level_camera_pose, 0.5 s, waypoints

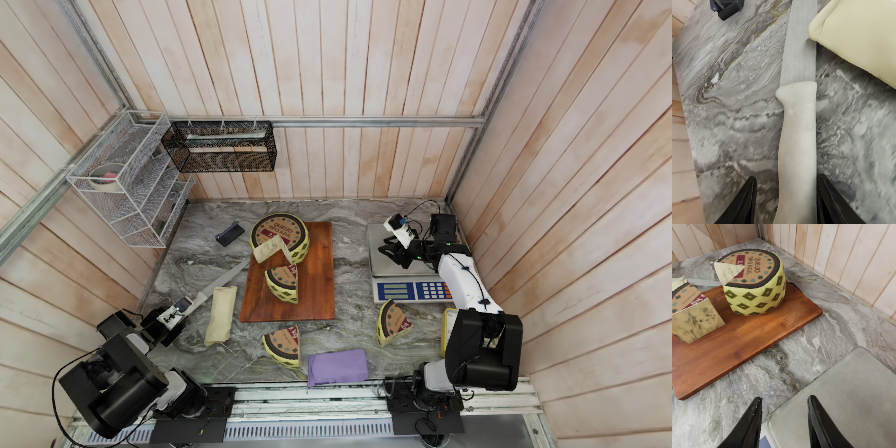R 149 693 484, -72 50 48, 56 1 83, 31. L -492 859 339, 8 64 76, 71 50 -49, 47. Camera 890, 0 77 63, 100 0 0
R537673371428550548556501583031 L377715335508564576571550451047

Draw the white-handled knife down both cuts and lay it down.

R537673371428550548556501583030 L375713336505562578570553453048
